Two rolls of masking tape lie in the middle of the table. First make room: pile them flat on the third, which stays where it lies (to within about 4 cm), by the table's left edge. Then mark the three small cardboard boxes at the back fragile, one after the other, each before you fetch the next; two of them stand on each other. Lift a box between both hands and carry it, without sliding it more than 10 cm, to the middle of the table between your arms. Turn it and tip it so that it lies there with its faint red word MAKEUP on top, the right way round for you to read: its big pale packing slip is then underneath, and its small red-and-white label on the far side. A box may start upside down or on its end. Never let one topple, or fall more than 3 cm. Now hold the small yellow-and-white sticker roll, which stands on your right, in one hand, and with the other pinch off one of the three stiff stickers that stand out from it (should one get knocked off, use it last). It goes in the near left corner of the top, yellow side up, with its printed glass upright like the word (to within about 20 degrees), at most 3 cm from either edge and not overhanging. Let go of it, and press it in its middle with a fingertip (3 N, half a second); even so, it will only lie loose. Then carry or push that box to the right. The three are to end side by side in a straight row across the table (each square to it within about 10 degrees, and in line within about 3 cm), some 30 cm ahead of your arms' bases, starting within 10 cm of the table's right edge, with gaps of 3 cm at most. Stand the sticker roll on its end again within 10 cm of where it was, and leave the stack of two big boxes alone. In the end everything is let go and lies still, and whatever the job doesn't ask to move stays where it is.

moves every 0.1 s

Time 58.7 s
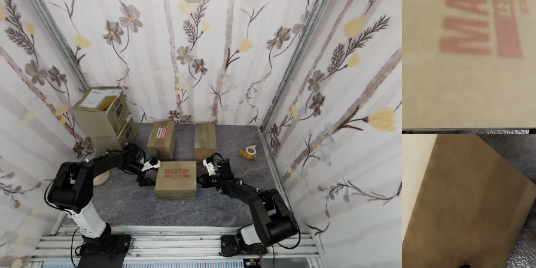C548 R502699347423556530563568536000 L450698349577564492503484401089

R487501494506490506500 L517507496499505490500
R494501495504492503500 L509506496499505494500
R501501495502495501500 L502506496498504497500
R501501495501495500500 L502506496498504498500
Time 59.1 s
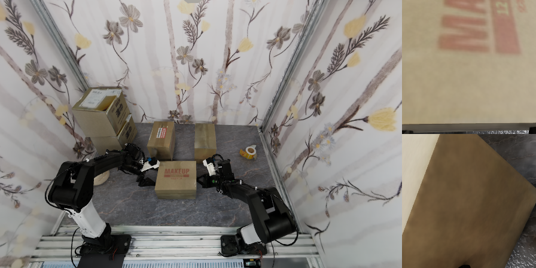C548 R502699348421554530562568540000 L449699349578562492501486401089

R505499496501497500500 L498502497498503499500
R507497497 L495499498498502500500
R509494499501498499500 L492496499
R508492500 L492496500498501501500
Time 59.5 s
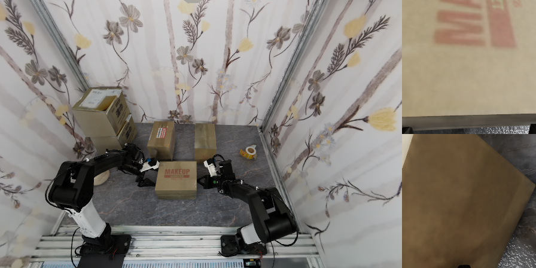C548 R504701346422556528562568538000 L449698349578562490499486401089

R508489502503499500500 L492496501
R508487503504500500500 L491498502
R508486505504500500500 L491498502498499500500
R509486505505501500500 L490498503
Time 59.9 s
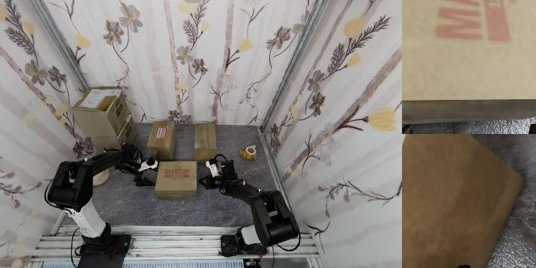C548 R507700346423557529564568536000 L447698349578562490499486401089

R506488505504500501500 L492499503
R503488505505499501500 L495499502
R501490504504499501500 L497500502
R501490504505499501500 L498500502
